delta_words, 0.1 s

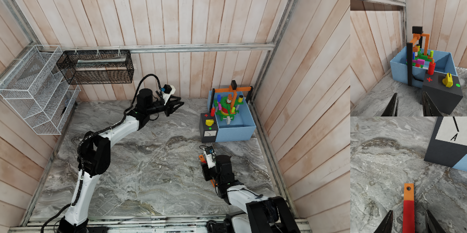R 128 856 406, -27 61 74, 94 -1 35, 45. L 5 682 651, 91 12 39, 40 1 -92, 32. Camera 903, -2 78 63, 100 3 0

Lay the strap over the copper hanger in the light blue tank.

R right 2 down 1 near 2 tipaway 0 L right 0 open 1
